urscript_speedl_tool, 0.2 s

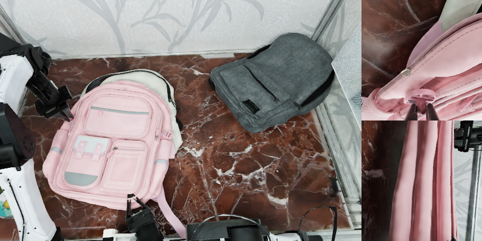R -147 725 145, -47 13 88, -8 -99 10, 42. L -379 698 403, 21 96 -16, 83 -9 55, 9. Camera 789, -2 87 48, 100 2 0

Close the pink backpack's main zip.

speedl(in_tool([0.000, 0.000, 0.000, 0.00, 0.00, 0.00]), a=5) # right
rq_move(253) # right
speedl(in_tool([0.018, 0.006, -0.020, -0.05, 0.09, 0.01]), a=5) # left
rq_move(238) # left
